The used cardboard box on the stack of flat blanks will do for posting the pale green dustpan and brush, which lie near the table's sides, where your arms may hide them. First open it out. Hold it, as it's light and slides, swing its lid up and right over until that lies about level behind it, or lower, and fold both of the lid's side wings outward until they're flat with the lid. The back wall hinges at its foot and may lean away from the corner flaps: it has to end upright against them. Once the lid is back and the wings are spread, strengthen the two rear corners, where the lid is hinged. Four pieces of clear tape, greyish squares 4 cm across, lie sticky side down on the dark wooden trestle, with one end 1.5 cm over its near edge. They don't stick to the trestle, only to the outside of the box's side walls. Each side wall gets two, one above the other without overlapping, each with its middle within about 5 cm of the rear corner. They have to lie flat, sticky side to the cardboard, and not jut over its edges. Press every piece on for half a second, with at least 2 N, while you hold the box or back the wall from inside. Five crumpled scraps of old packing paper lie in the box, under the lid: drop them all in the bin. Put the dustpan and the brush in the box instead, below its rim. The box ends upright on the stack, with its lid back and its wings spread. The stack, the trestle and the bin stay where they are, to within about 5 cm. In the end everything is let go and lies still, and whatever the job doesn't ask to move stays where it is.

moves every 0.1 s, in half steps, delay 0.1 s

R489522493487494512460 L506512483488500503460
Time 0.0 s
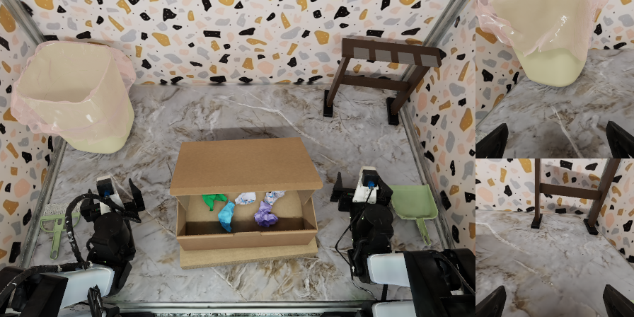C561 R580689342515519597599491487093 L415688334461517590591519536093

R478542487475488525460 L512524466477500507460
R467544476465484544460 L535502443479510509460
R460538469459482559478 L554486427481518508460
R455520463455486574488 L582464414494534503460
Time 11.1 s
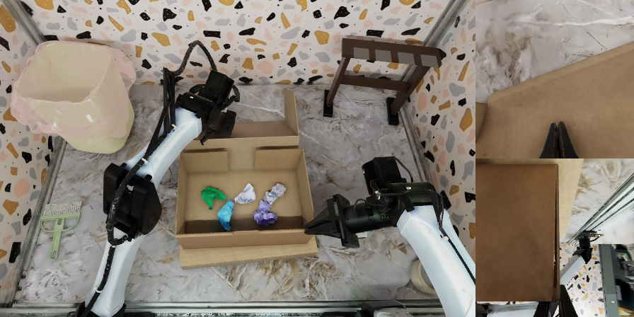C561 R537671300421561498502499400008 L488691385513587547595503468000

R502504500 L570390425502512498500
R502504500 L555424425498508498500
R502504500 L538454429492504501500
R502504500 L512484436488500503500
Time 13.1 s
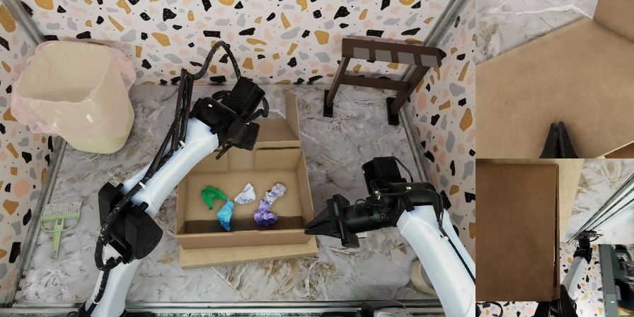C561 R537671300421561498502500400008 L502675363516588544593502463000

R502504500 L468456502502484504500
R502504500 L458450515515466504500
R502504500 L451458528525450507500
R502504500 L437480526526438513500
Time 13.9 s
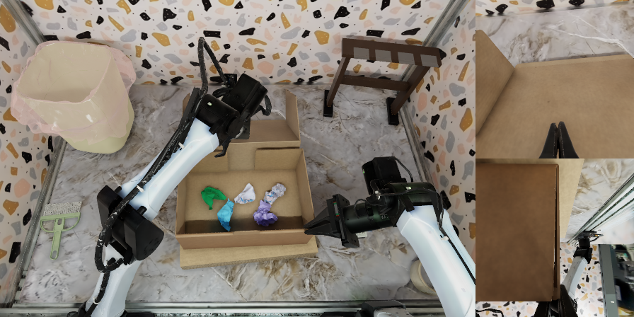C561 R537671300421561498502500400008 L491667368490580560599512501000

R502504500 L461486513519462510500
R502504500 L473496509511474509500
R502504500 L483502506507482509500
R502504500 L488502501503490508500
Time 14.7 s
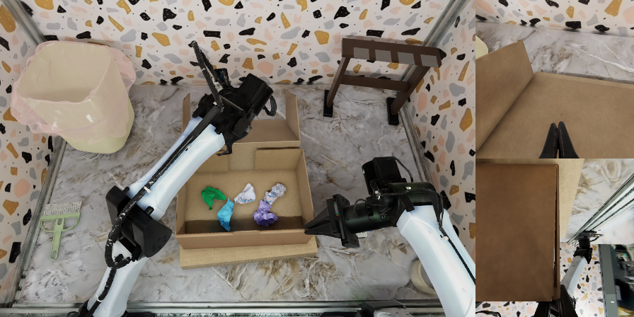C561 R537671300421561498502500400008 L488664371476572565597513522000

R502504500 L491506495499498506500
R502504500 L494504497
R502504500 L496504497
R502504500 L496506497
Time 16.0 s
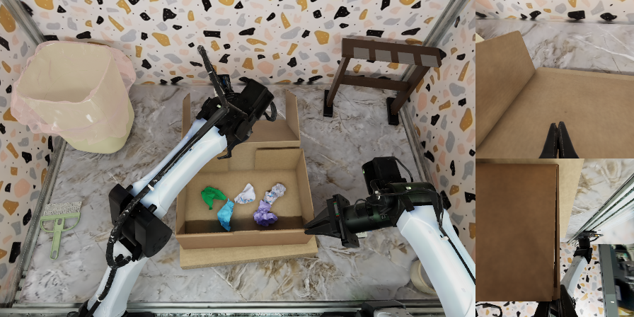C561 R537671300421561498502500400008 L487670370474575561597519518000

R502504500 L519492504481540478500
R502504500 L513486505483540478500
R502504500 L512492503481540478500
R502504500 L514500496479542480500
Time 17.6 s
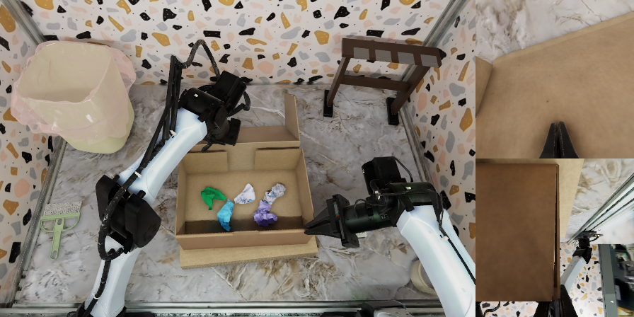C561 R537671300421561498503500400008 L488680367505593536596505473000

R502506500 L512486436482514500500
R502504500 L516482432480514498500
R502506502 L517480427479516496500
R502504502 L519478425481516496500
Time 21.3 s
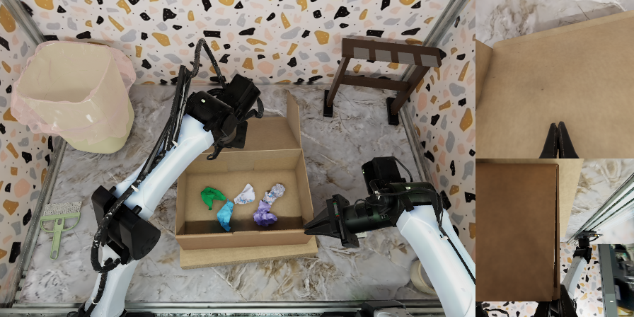C561 R537671300421561498503500400008 L491672360496589545599510488000

R502504502 L452440582562438511500
R502504502 L437436578553452508500
R502504502 L422450572543462509500
R502504502 L398460555528474513500
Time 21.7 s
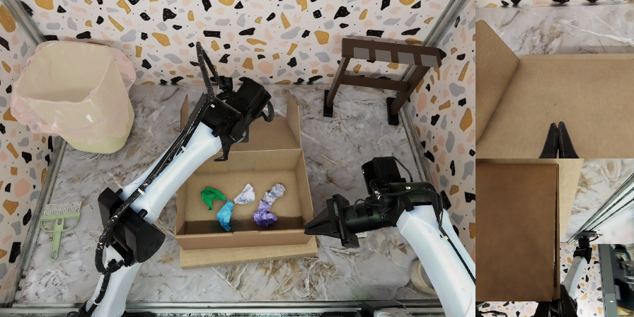C561 R537671300421561498503500400008 L489668365483580557598515509000

R502504502 L377444547520482512500
R502504502 L363418553521486506500
R502504502 L364406557522490501500
R502504502 L373428548518498496500
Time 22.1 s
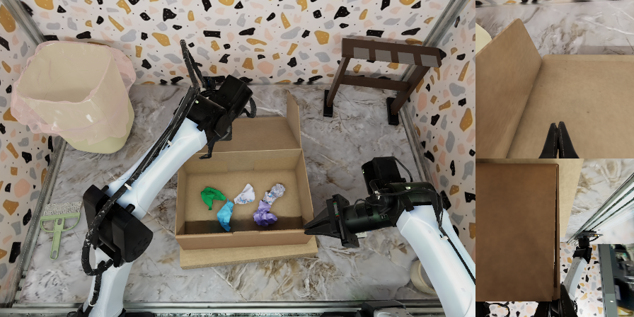C561 R537671300421561498503500400008 L476667366477581554597520512000

R502504502 L382452542513504492500
R502504502 L387478530511508489500
R502504502 L390486527510508485500
R502504502 L397500516512506484500
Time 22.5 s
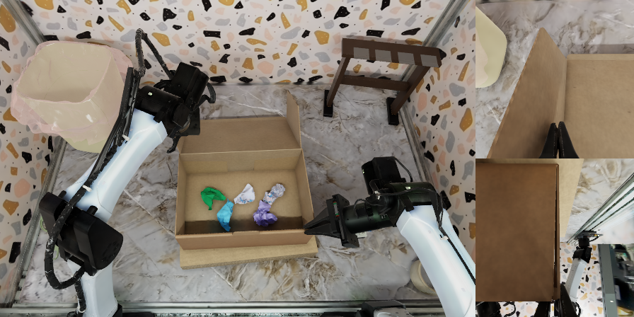C561 R537671300421561498503500400008 L459665365483586549599515507000

R504504502 L405506513516506484500
R502504502 L420516508516504486500
R502504500 L431518508517502490500
R502504502 L442508517520496496500
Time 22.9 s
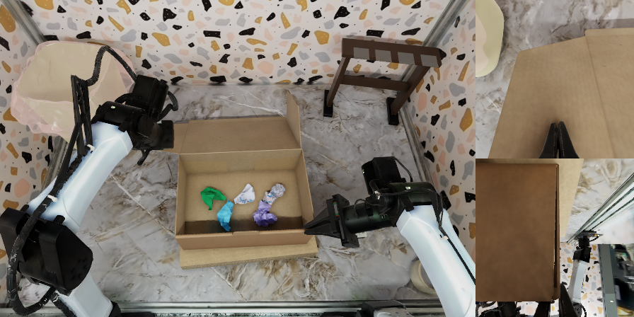C561 R537671300421561498503500400008 L447673358494591542600506501000

R502504502 L446502519520492500500
R502504502 L453486532523490503500
R504506502 L457484531521490506500
R504504500 L458472517513488508500
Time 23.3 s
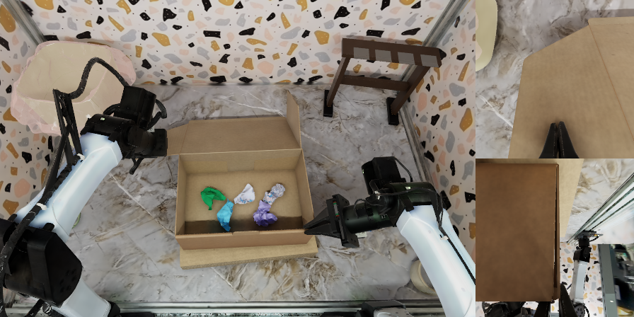C561 R537671300421561498503500400008 L445676356499591542600501499000

R502504500 L456460501507488511500
R502504502 L459432495509488511500
R504506502 L465408490511488511500
R504504502 L468400506519488508500
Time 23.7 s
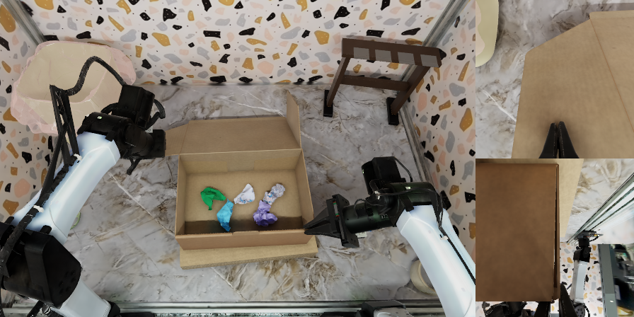C561 R537671300421561498503500400008 L444674353499592539600502499000

R504504502 L471404524527488507500
R502504502 L469434530525486507500
R504504502 L468456532521486508500
R504504502 L466466532521484508500
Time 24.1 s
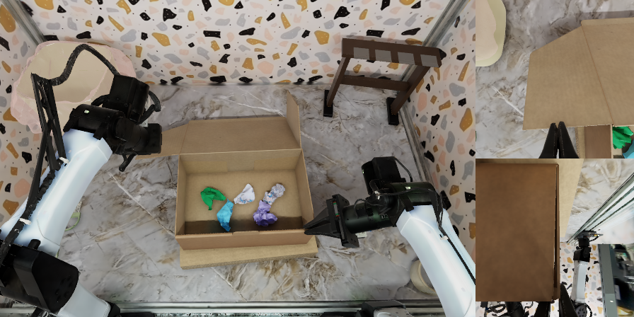C561 R537671300421561498503500400008 L445665351500591541600501498000

R504504502 L466466536521486508500
R504504502 L466464538523486507500
R504504502 L466464538523486507500
R504504502 L470466538523486507500
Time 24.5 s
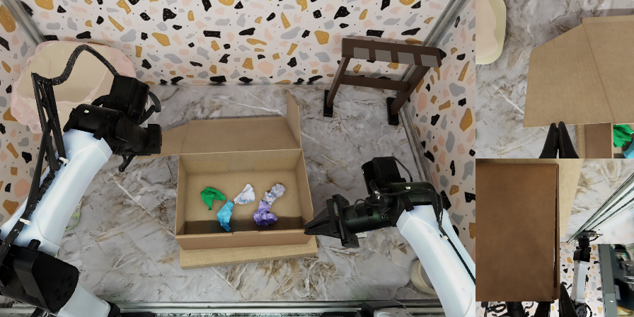C561 R537671300421561498503500400008 L444664350499591541600502499000

R502504502 L474470533521488506500
R502504500 L479476525517492504500
R504506502 L486484516510494503500
R504504502 L493492509
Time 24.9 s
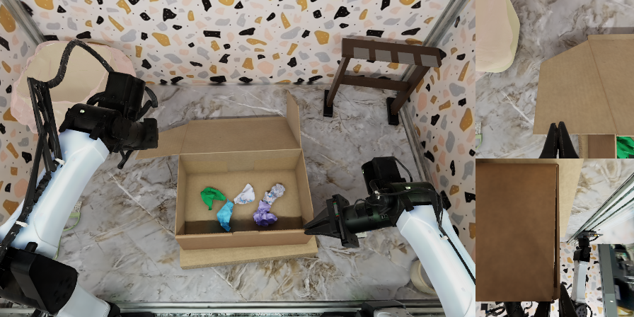C561 R537671300421561498503500400008 L441661354495588548600504503000

R504504502
R504504502
R504504502 L502506498
R504504502 L502506498
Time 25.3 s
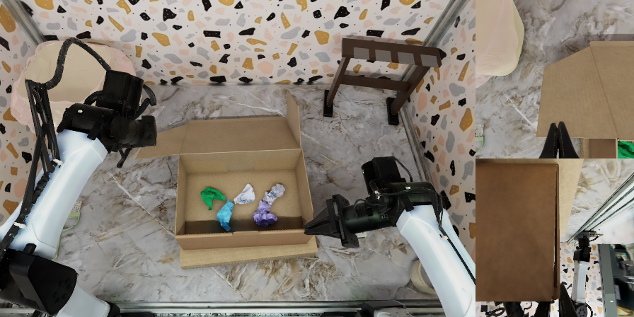C561 R537671300421561498503500400008 L441660355494587550600505505000

R504504502 L502506498
R504504502 L502506498
R504504502 L502506498
R504504502 L502504498
R504504502 L502504498
R504504502 L502504498
R504504502498502496533 L502504498
R504504502498502496533 L502504498
R504506500496502497524 L502504498
R506504499 L502504498
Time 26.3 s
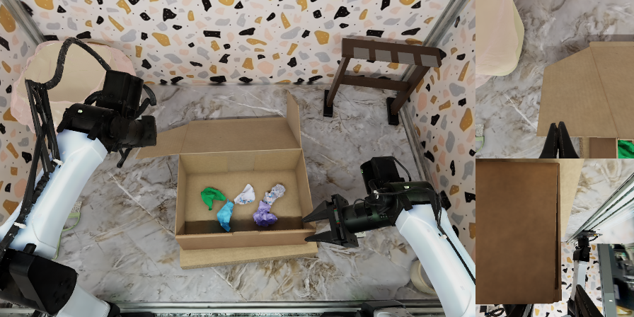C561 R537671300421561497504499400039 L441660355494587550600505505000

R506504501 L502504498
R506504501 L502504498
R504502500 L502504498
R503484490494502497500 L500504498
R504466481490502497500 L500504498
R508436485492500497500 L500504500
R509410491
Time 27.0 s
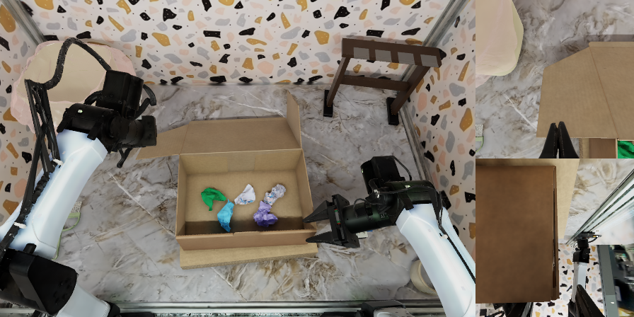C561 R538671299423563496503497400040 L441660355494587550600504504000

R510404517510494501500
R512414533522490497500
R507440543539482487461
R502458552552476480461
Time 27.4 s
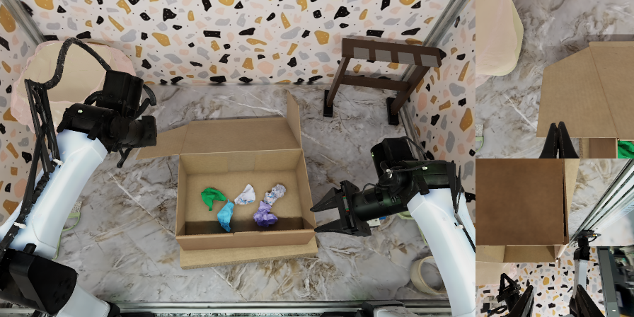C561 R540660303427568497504500400029 L441660355494587549600504504000

R495464557565466472483
R490462568577460467500
R487458578583456466500
R488454582586456465500
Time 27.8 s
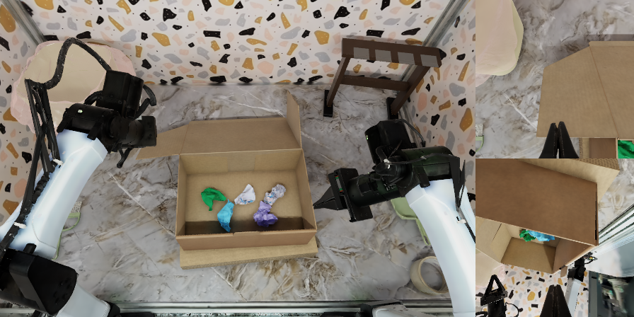C561 R541658310440580505522522405000 L441660355494587549600504504000

R488452584586454463500
R488448586586454461500
R489450590581452456500
R487450594579454452500
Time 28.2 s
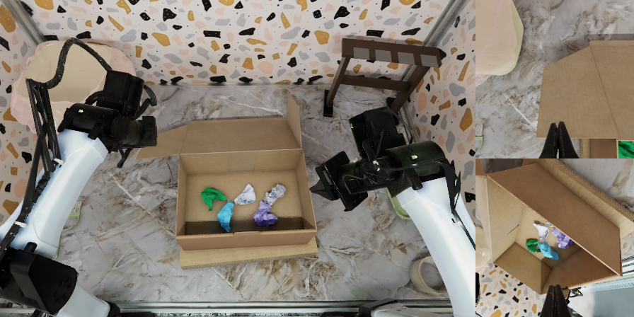C561 R540656319456587521549543424000 L441661355494587549600505504000

R484458599570454443500
R482462603561456436500
R479462611552458429500
R478464617545460426500
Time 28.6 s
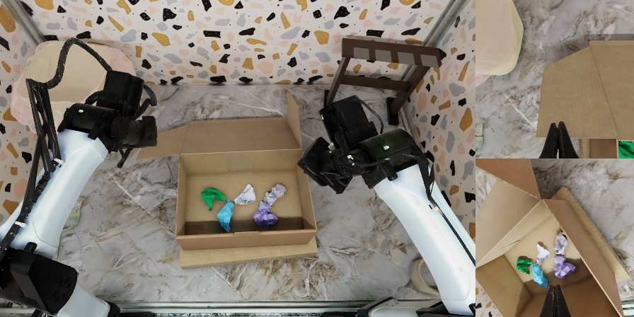C561 R538656330477591535577539450000 L441661355494587549600505504000

R476466616543462422500
R475468610539464423500
R474468602536468427500
R472466598534470431500
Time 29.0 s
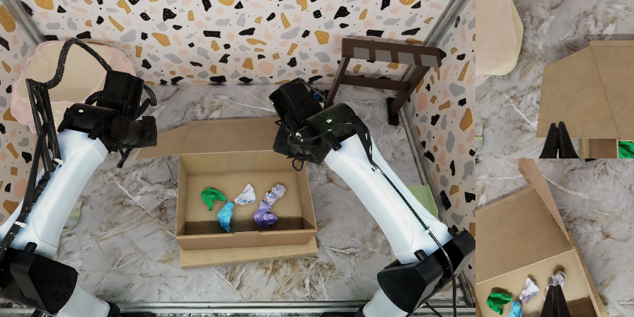C561 R532658348505588547595510471000 L441661355494587549600505504000

R473468590530474446500
R470468582527476456500
R482484585523480473500
R491496594521484487500
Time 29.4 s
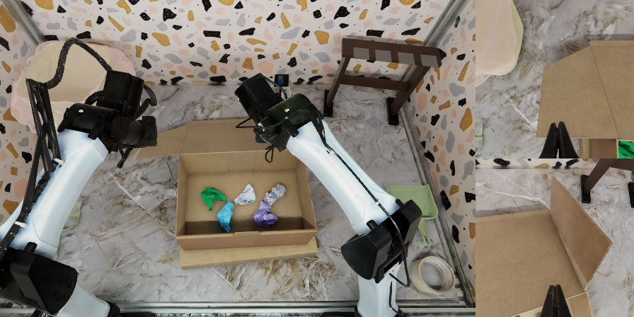C561 R528660361523580556597483484000 L441661355494587549600505504000

R511496587516486498500
R528490583513490507500
R554470566510488513500 L512500484496508500500
R562462549506484519500 L525500471494516501500
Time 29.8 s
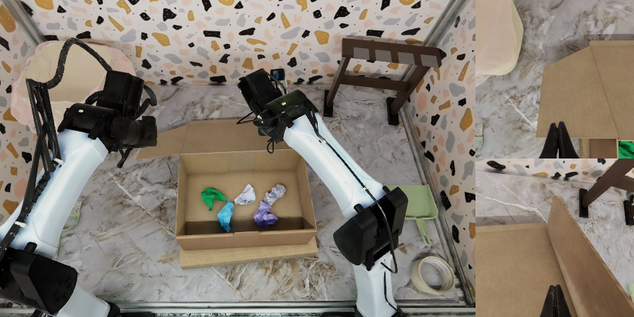C561 R532664371527577558596475488000 L441661355494587549600504504000

R566468528503478526500 L554496443490532501500
R566458512504474534500 L577490418488544503500
R564456500507474537500 L608482390488558501500
R560460495511474539500 L620476373488566501500
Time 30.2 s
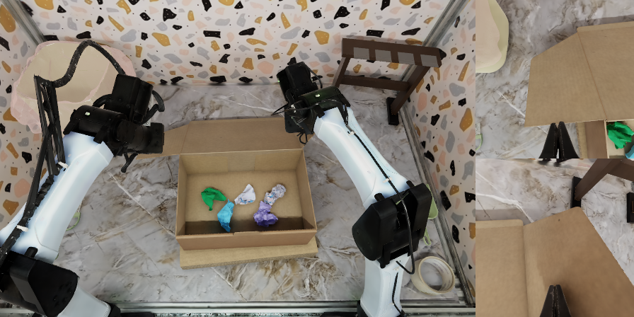C561 R549670373521584550598480493000 L448661349500589545599505491000

R545480489510476535500 L626482374488568501540
R530496484508478531500 L627492382488568501540
R513490490511482525500 L619506399488562503540
R503480496513486521500 L608510412490556503522
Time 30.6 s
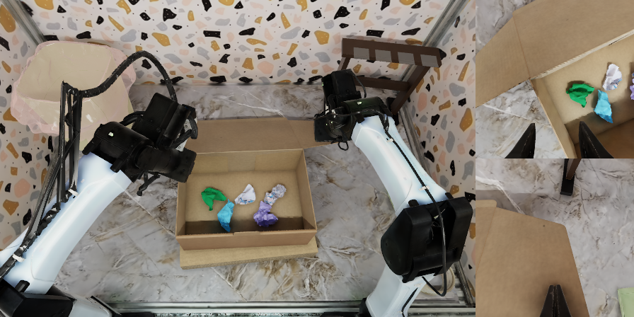C561 R563677367511589544599490496000 L470658332514591538590504456043

R489460507518488516500 L589510433492544501514
R482446516522490515500 L576510447492536501500
R482436502516490512500 L554506465496526500500
R486426486509492511500 L539502475498518500500
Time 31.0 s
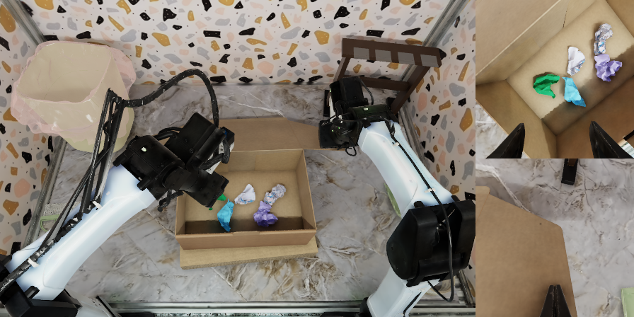C561 R564679365507590542600493498000 L484660322521593530577503437060

R493386473509490505500 L522496483500512500500
R498348466510490501500 L513494490500508500500
R505320493524484485540 L509494491
R514314512537480469540 L507496491
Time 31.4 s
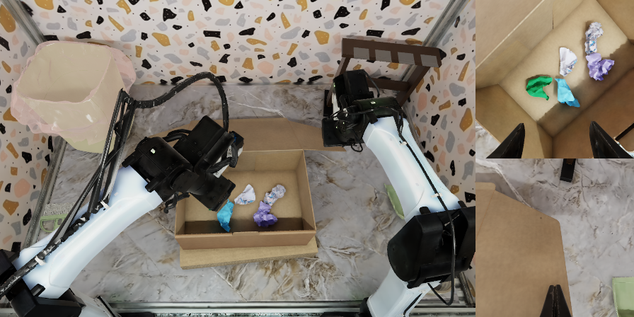C561 R565670362508591540600491500007 L487660321522593529575503434060

R523344540542474451540 L507498491
R523372560545470436540 L507498491
R525392576545468426540 L505498493
R525394592551466421522 L503498496
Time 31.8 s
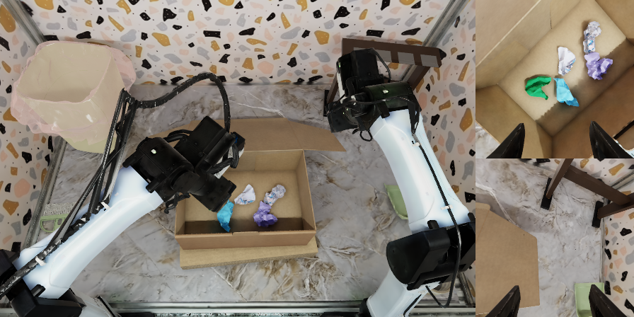C561 R569654367524581554594466509074 L487660320522593528574503433060

R524400598551468419506
R522398596551468419500
R517382593557468419500
R517372589559466418500
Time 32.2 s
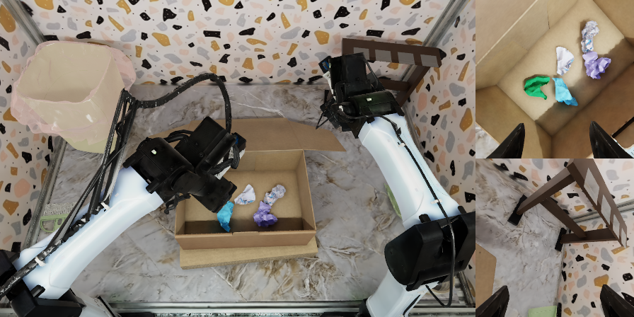C561 R574652378542561567570431519087 L488660320522593528573503432060

R516366581561466420500
R517352574563466422500
R518352564562470430500
R523358556559472437500
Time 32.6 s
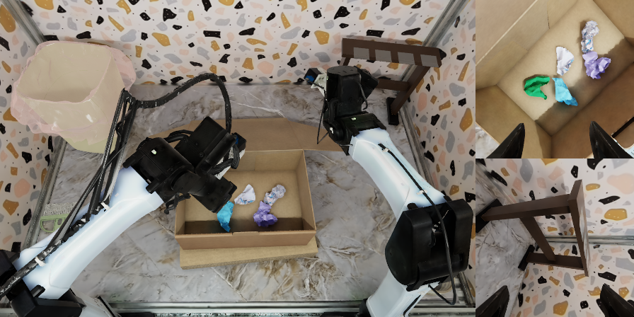C561 R577652389547536581533408522087 L488660320522593528573503432060

R516378548550476450500
R507404543541476459500
R498432536533480472500
R495450527524484483500
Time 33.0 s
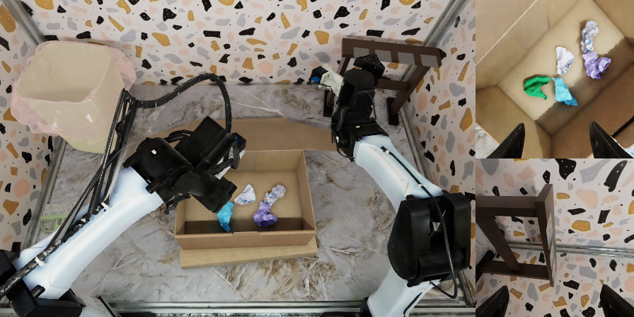C561 R582646395546515588507401513087 L488660320522593528573503432060

R492448517523486491500
R489438511524488497500
R489436509526490501500
R489436509524490501500
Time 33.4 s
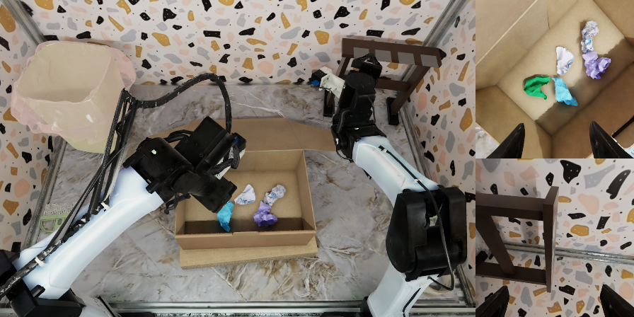C561 R583647397545512589501401513087 L488660320522593528573503432060

R489438507524490501500
R489440507522490501500
R491444507522492501500
R495450505518494502500
